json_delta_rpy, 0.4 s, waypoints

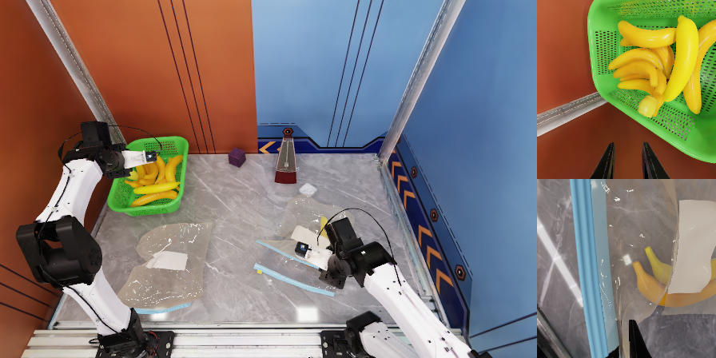R 177 -223 116, 29 19 -94, 89 -40 20, 7. L 491 407 238, 66 13 -73, -72 -14 -68, 25. Camera -132 -63 880, 65 0 -76, 0 -100 0

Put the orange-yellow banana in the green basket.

{"right": {"position": {"x": 0.2, "y": 0.0, "z": 0.1}, "rotation": {"roll": 0.0, "pitch": -0.1, "yaw": 0.0}, "grip": 0.00}, "left": {"position": {"x": -53.3, "y": -161.9, "z": -1.8}, "rotation": {"roll": -4.4, "pitch": 1.1, "yaw": -11.5}}}
